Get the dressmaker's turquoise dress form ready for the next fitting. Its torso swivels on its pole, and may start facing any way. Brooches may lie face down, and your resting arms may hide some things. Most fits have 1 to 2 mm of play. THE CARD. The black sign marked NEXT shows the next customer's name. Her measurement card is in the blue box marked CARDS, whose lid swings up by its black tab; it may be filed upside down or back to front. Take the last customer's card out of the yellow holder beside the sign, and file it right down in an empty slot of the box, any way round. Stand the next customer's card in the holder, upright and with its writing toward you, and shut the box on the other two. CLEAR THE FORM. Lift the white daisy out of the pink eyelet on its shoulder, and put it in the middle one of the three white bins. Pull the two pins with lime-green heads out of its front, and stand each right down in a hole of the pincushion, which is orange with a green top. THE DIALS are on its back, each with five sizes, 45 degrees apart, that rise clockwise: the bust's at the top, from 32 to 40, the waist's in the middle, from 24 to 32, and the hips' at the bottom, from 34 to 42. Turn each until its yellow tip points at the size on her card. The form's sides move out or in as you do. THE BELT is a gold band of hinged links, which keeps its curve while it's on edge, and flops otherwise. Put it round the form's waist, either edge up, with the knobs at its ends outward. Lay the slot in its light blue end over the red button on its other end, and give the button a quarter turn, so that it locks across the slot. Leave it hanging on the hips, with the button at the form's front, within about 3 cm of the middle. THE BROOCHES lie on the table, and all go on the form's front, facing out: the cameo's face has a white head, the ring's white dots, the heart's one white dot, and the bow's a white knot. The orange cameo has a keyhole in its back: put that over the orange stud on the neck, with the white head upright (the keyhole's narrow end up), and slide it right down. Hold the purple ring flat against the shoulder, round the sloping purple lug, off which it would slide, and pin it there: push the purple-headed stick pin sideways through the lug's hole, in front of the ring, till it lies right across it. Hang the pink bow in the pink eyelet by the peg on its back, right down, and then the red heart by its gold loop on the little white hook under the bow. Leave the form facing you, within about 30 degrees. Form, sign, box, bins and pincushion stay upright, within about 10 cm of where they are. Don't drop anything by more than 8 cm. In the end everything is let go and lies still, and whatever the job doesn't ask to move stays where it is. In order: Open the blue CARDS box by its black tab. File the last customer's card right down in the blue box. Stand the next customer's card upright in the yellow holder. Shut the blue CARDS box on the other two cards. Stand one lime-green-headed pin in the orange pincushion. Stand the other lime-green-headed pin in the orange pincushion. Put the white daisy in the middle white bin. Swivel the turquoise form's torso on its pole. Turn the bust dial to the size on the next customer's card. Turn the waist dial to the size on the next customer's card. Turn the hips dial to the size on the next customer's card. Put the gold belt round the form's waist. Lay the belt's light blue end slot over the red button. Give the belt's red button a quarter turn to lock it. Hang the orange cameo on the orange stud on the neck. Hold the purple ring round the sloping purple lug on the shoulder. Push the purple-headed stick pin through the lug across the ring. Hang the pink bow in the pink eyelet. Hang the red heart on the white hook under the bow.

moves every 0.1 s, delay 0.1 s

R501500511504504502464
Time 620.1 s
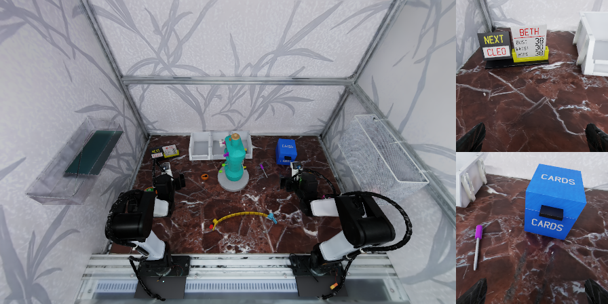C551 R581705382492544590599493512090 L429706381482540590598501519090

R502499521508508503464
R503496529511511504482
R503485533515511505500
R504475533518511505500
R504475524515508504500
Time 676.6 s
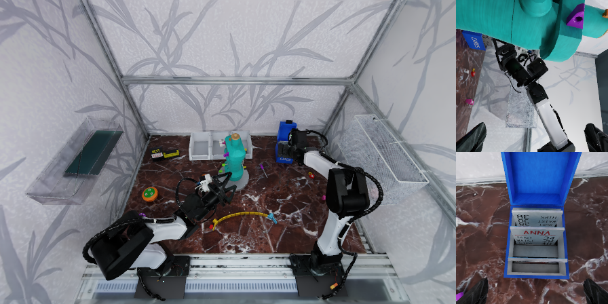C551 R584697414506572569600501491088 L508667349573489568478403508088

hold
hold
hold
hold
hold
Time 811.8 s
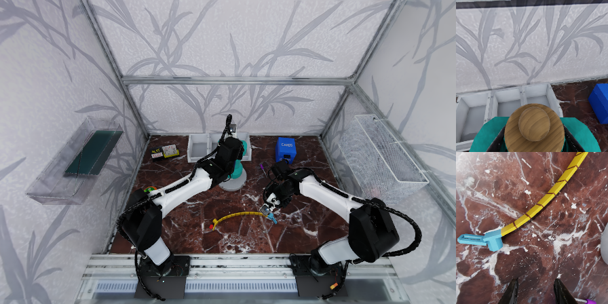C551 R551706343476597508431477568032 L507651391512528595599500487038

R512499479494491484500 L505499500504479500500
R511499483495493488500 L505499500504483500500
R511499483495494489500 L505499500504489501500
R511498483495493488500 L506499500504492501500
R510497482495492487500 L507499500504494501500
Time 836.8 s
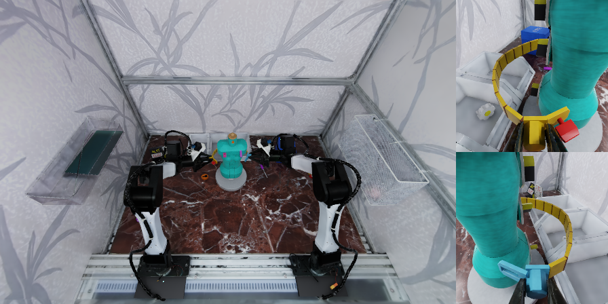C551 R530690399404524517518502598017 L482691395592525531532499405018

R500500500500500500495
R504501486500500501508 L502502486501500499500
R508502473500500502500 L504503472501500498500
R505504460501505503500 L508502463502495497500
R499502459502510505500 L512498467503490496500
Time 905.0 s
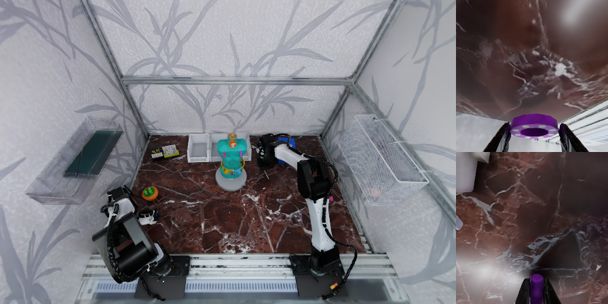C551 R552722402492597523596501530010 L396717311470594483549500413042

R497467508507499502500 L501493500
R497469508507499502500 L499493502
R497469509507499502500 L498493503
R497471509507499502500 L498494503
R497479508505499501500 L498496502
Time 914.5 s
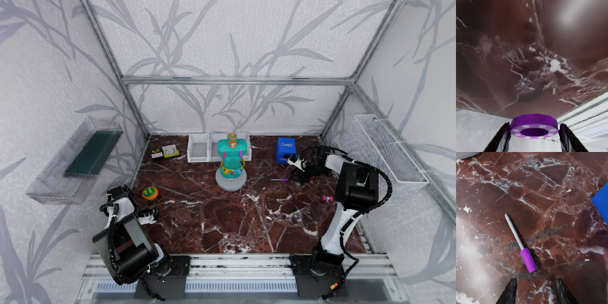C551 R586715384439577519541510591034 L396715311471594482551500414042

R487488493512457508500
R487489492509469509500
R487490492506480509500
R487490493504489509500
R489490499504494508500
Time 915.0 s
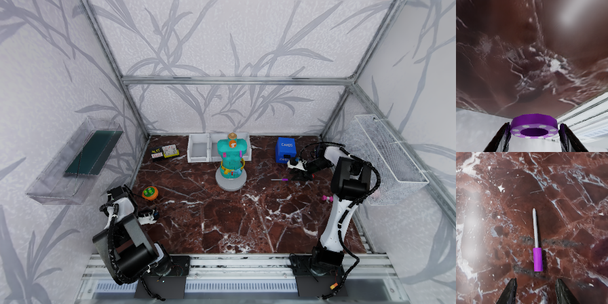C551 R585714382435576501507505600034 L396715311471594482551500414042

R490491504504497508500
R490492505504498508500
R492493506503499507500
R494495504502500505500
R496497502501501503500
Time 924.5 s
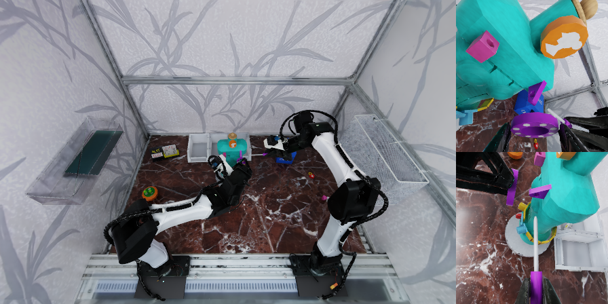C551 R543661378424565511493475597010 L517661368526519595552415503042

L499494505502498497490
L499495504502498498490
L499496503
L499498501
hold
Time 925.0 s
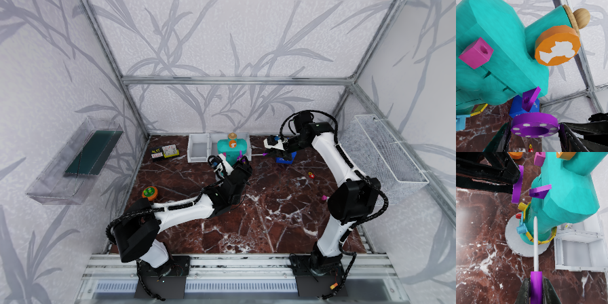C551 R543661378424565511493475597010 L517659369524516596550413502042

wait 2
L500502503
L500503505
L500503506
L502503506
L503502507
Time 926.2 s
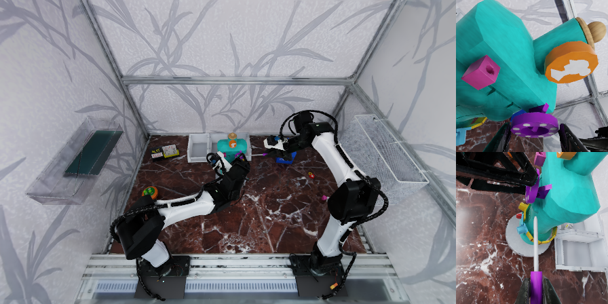C551 R543661378424565511493475597010 L515660374521516596550413504042

L505500506500503501490
L505500506500503501490
L505500506500503501490
L505500507500504501490
L505500506500504501490
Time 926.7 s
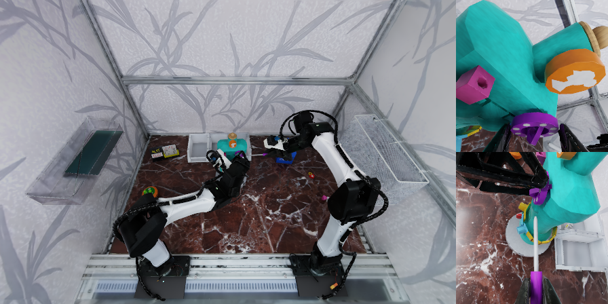C551 R543661378424565511493475597010 L515660377521516596549413504042

L504501506500503501490
L504501507500503501490
L504501507
L500500500500500500490
hold
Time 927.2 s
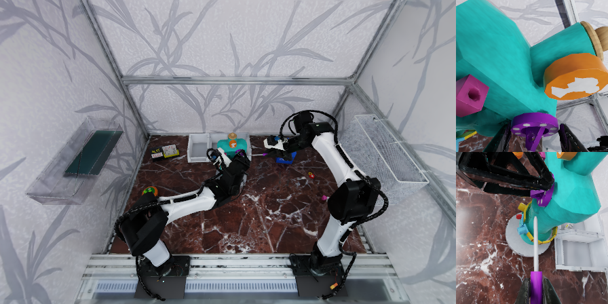C551 R543661378424565511493475597010 L516660378522516596549413503042

L500500499
L500500498
hold
R496500501
R492500502
R492500502
R490500503
R490500504
R490500505
R490500505
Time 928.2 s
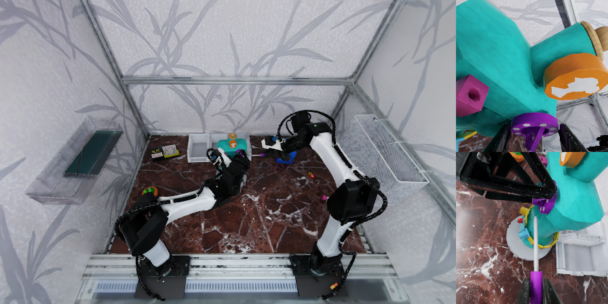C551 R540661377424564510492476597010 L516660378522516596549413503042

R490501506
R492501506
R495502506
R498502507
R499503507
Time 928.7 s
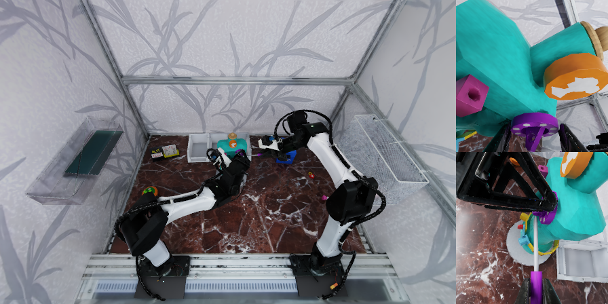C551 R537660377423564509492476597010 L516660378522516596549413503042

R499503506
R499503506
R500503505
R500502504
R500502503
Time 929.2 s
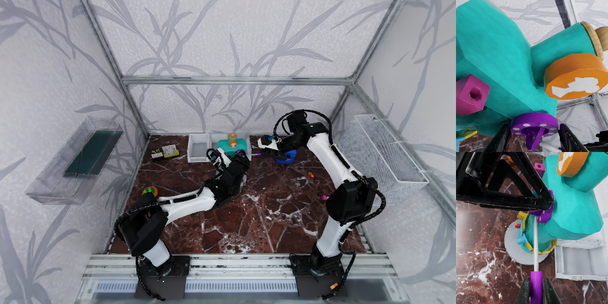C551 R537660378424564511493475597010 L515660378522516596549413503042

R500502502
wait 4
R496502500
R493502500
R493502500
R493502500
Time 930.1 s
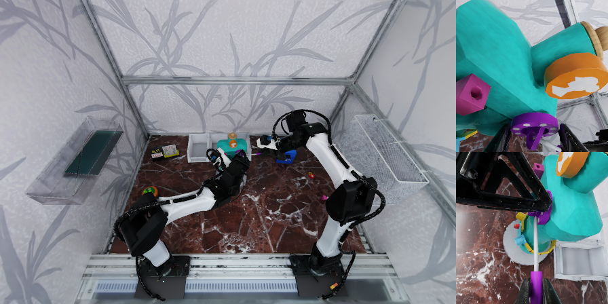C551 R535660378424564511493474596010 L515660378523516596549413503042

R494503501
R495503501
R494503501
R493503500
R494503500
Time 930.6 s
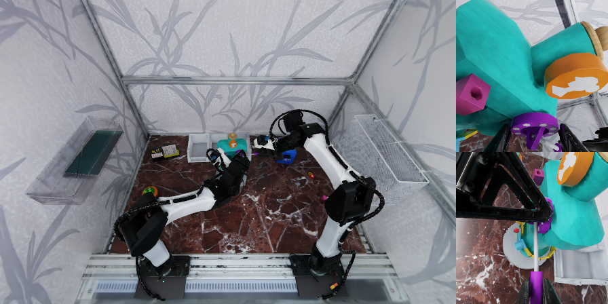C551 R533660378424564512493474596010 L515660378523516596549413503042

R493503500
R493503500
R494503500
R493504500
R493504500
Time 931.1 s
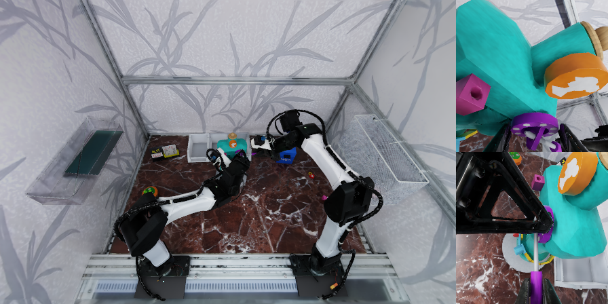C551 R530660378425565512493474596010 L515660378523516596549413503042

R494504500
R493504500
R492504500
R493504500
R493504500
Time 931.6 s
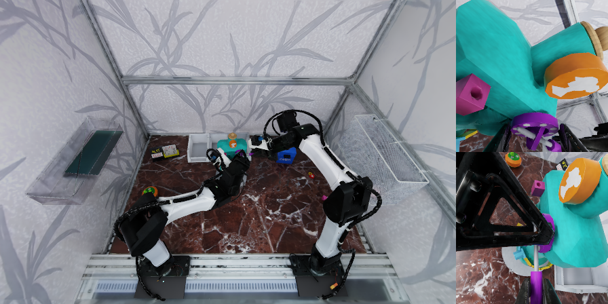C551 R527660377425565512493474596010 L515660378523516596549413503042

R493503500
R494503500
R493503500
R492503500
R493503500
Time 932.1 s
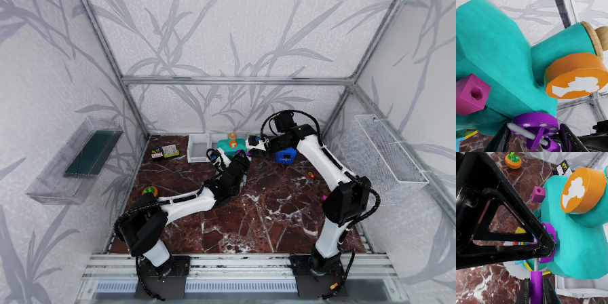C551 R525660377425565512493474596010 L515660378523516596549413503042

R493503500
R493503500
R494503500
R495503500
R495502500
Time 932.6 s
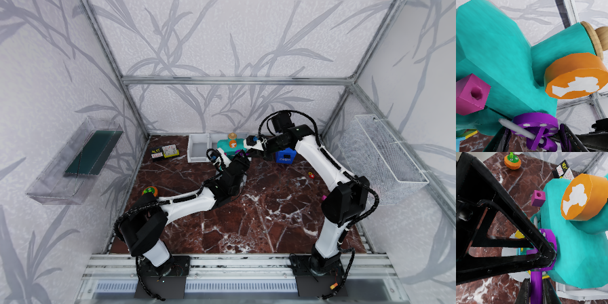C551 R523661377425565512494475597010 L515660378523516596549413503042

R495502500
R495502500
R500500500
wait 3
R500500500500500500514 L501500500500500500516
R500500500500500500510 L501500500500500500516
R500500500500500500507 L500500500500500500511
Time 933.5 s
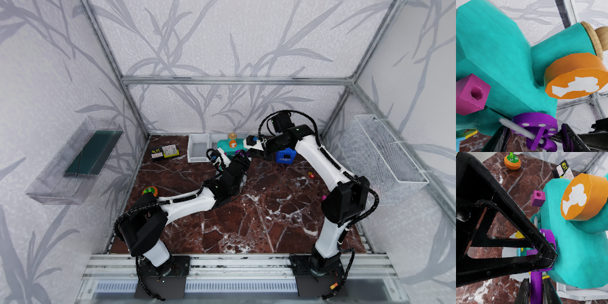C551 R523661377425565511493476597021 L515660378523516596549413503056

R502499501
R503497501
R503497501
R502497501
R514493502 L499499487
R526489503 L497497473
R538483499499503500500 L488497463499502503500
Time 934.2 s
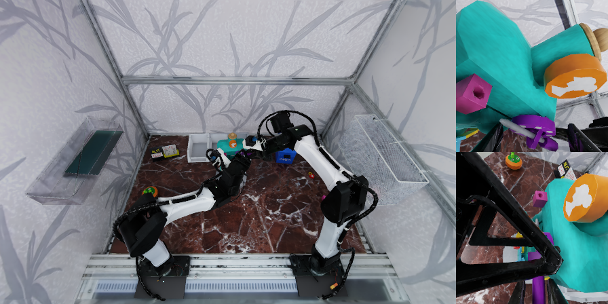C551 R525660378425565512494475597019 L515660375523517596549413503056

R542480492497504499500 L480497462499504506500
R542495483492511497500 L461507475498507517500
R542506477489518495500 L450518487498511526500
R544518475487524493500 L446527493496516534500
R546524481486529492500 L450531492495520538500
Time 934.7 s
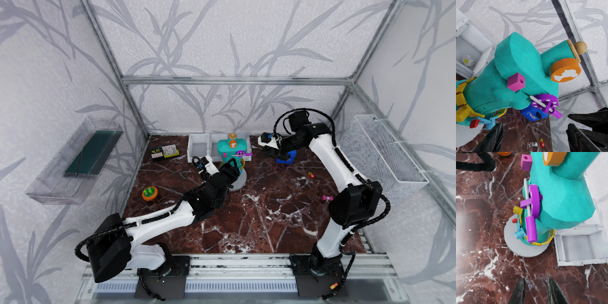C551 R542661375431570518509484598019 L497659364526521594562422500056

R547528488487532491500 L457532488494524540500
R548530491487533490500 L459535486493527541500
R549529492487534490500 L459538485492528541500
R550528492487534490500 L459540483491529541500
R550528490487535490500 L460540481491530541500
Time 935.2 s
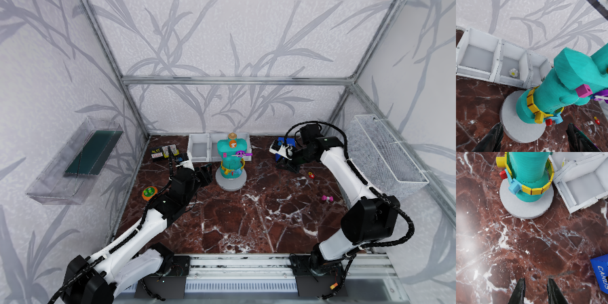C551 R558672371448581526541497591019 L475665363530537588587451491056

R550529489487534489500 L461539481491531540500
R550529488487534489500 L461536481491531539500
R551529487487534489500 L461531481492532537500
R552530486487535489500 L479516486495527525500
R551529485487534489500 L497506492498521515500
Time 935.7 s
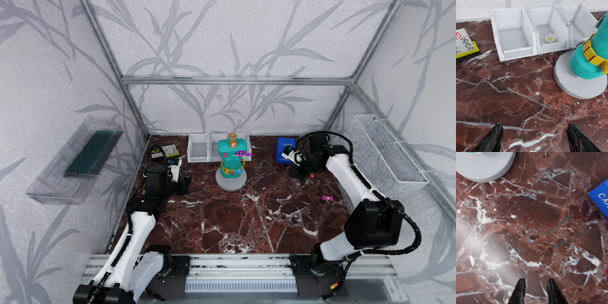C551 R578686366473593526577505564019 L451679357525563574596495471056

R551529485487534488500 L510501496499516507500
R551530485487534488500 L509497499501511503500
R551534483486534488500 L508495502501507501500
R551537482484534488500 L507494503501506500500
R550538481484534488500 L505494503501504499500
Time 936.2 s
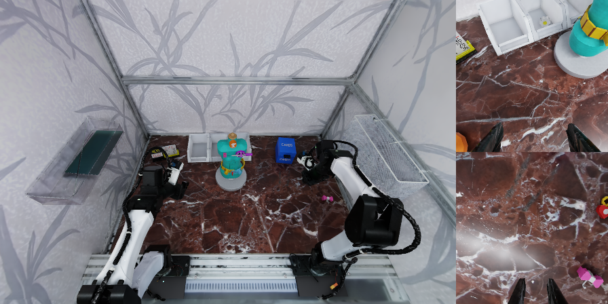C551 R596696362495598517596501527019 L452680356530566569591500460056

R550536481484534488500 L503497502
R550535480484533489500 L501499501
R551535480485532489500 L500499500
R548530484489523491500 L500500501
R545525489493514493500 L500499501
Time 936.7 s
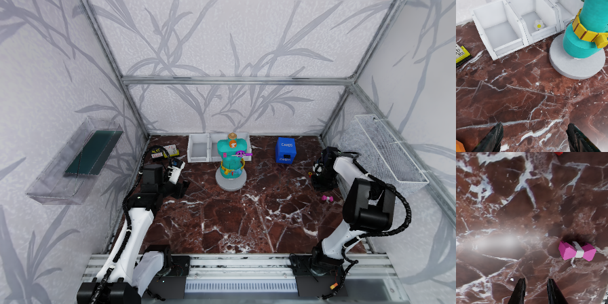C551 R615710357508600497599492489019 L454679356533565568590500457056

R530514493497507495500
R516507495498502496500
R506503495498499497500
R501502494497499498500
R501503493496499498500
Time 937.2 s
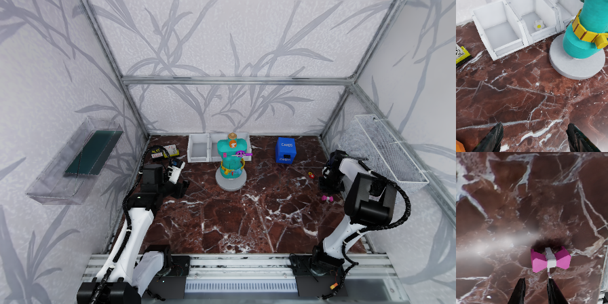C551 R622713358511599497598489481019 L454679356533565568590500457056

R501502493496499498500
R500502493497499499500
R499503494497499500500
R499503494
R499502496
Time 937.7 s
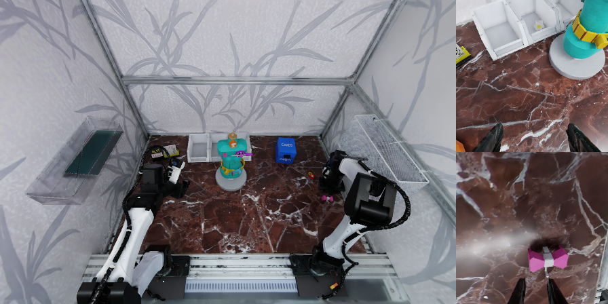C551 R623713357513599496597487482019 L454679356533565569590500457056

R498502496
R499502497
R499501498
hold
hold
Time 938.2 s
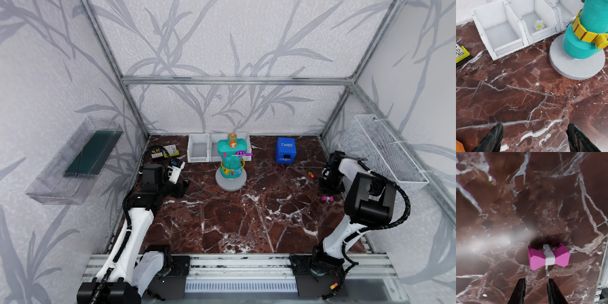C551 R623714356512599494598487483019 L453679356533565569590499457056

hold
R500500500500500500540
R500500500500500500540
R500500500500500500527
R500500500500500500508
hold
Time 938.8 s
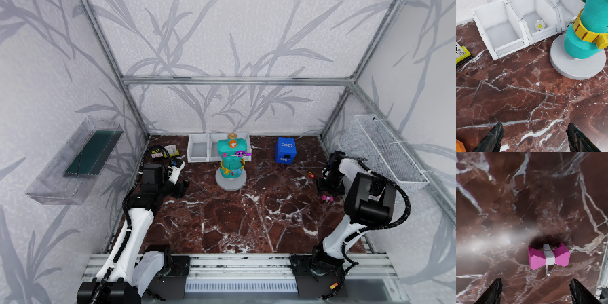C551 R623714356512599494598487483065 L453679356533565569590500457056

hold
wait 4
R507506500502500500500
R514510500503500500500
R516511501504500500500
R515512504505500500500
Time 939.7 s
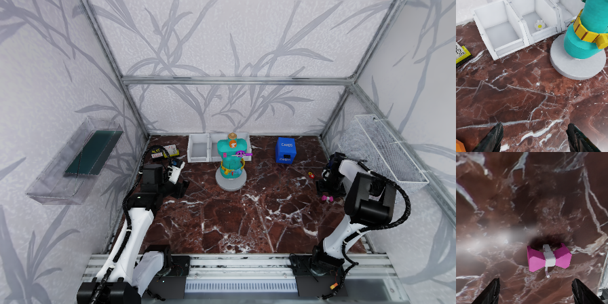C551 R625716354512599493598487483066 L453679356533565569590500457056

R510511507505499499500
R507511508504499499500
R505508508504500500500
R505507507504500500500
R505507506504501500500
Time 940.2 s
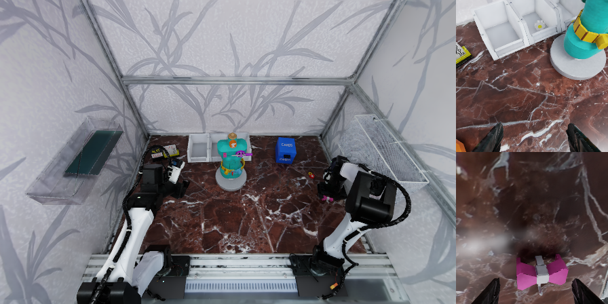C551 R627720354512599495598487484066 L453679356533565569590500457056

R505508505503501500500
R505509505503501500500
R505507505503501500500
R504503505503501500500
R504501506503501500500
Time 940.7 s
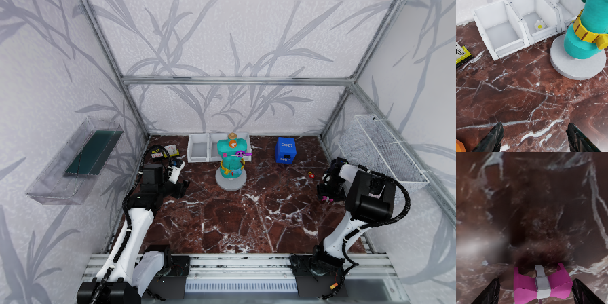C551 R627723354512599494598487484066 L453679356533565569590500457056

R503500505503501500500
R503500505503501500500
R503500505503501500500
R502499504
R501500503
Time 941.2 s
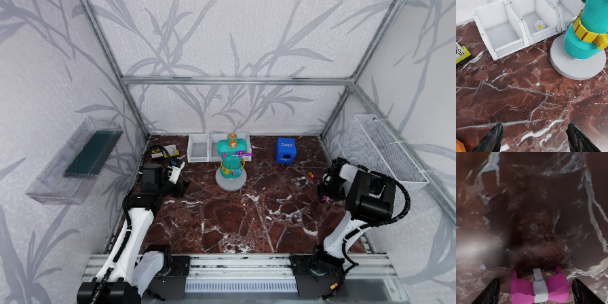C551 R628723355513599496598487483066 L453679356533565569590500457056

R500500502
hold
hold
hold
hold
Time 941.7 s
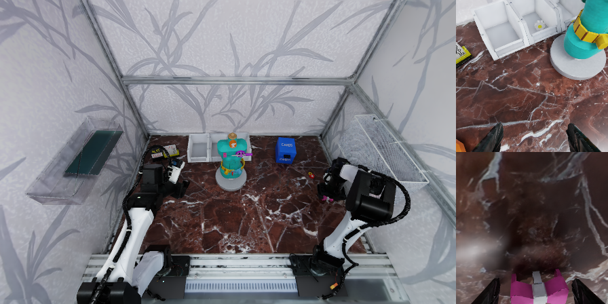C551 R628723356512599497598487483066 L453679356533565569590500457056

R500499499500500500471
R500500499500500500471
R500500499500500500485
R500499500500500500491
R500499500500500500491
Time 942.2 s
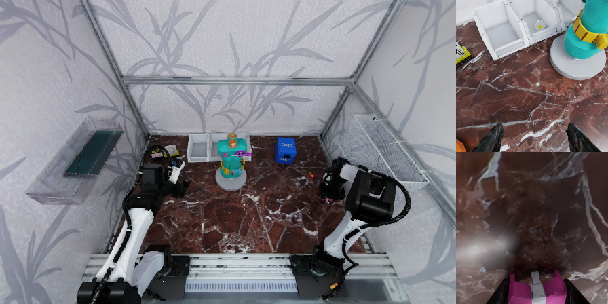C551 R628723355512599497598488483047 L453679356533565569590500457056

R500499500500500500491
R495490500
R489482500500499500490
R486473502
R484465502
R489469505
R495477504503501499490
R498486502
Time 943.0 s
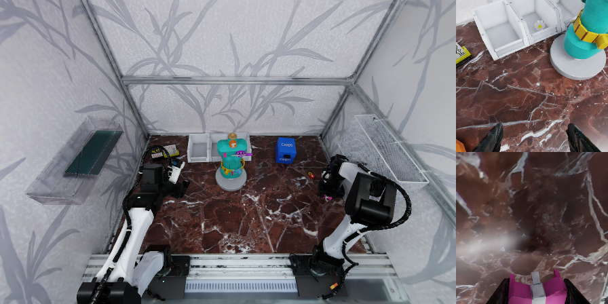C551 R624717355512599496598488485047 L453679356533565569590500457056

R498489502
R499489503
R499489504
R499490505
R500492505
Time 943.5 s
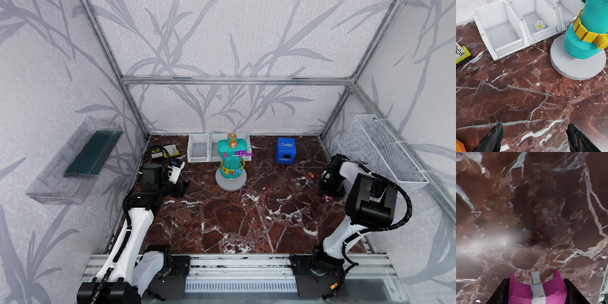C551 R624715355512599496598488484047 L453679356533565569590500457056

R500496503
hold
hold
hold
R481489500506499499490
R462476500513498499490
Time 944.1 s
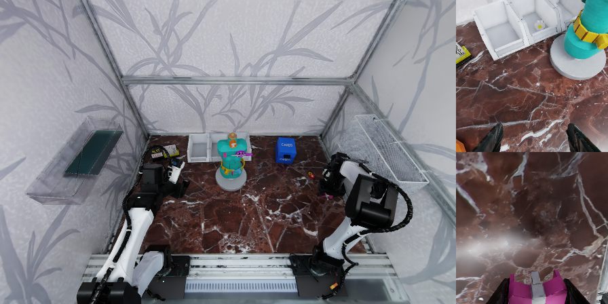C551 R623714356513599498598487483047 L453679356533565569590500457056

R446467499518498499490
R444464500521499500490
R446468500520501501490
R448472500520502501490
R449472502520502501490
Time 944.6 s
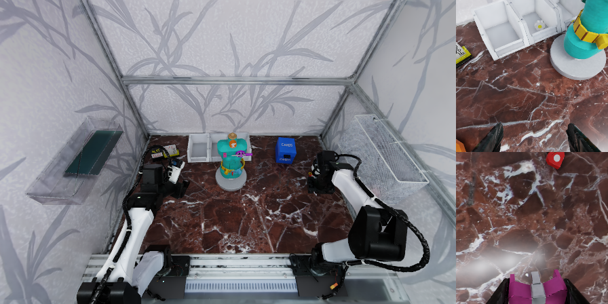C551 R598697355512596526599491489047 L453679356533565569590500457056

R451470504521503500490
R453468506522504499490
R455468508523505498490
R456467511524506498490
R456463514526507499490
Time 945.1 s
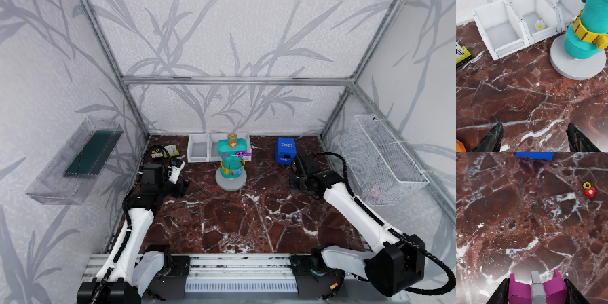C551 R574684354508586550600494495047 L453679356533565569590500457056

R455458519528507500490
R454453522531508501490
R460457524529508501490
R465465524526508500490
R469469523523508499490
